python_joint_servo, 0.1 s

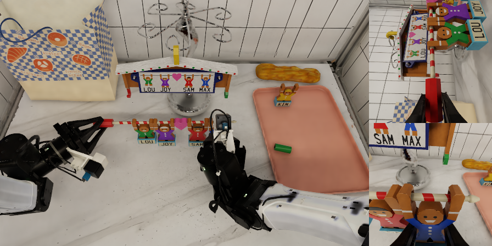R joints 47 94 40 23 44 19, 355 -91 124, 93 -1 -37, 0 -100 5, 37. L joints 7 102 25 77 54 87, 374 207 154, 67 -74 0, -5 -4 -100, 20. Camera 4 5 714, 56 -1 -83, -1 -100 1
right.servo_j([0.824, 1.632, 0.702, 0.396, 0.762, 0.337])
right.gripper.move(0.037)
left.servo_j([0.115, 1.788, 0.435, 1.344, 0.943, 1.512])
left.gripper.move(0.020)

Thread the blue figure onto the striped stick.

right.servo_j([0.855, 1.672, 0.748, 0.364, 0.796, 0.379])
right.gripper.move(0.000)
left.gripper.move(0.000)
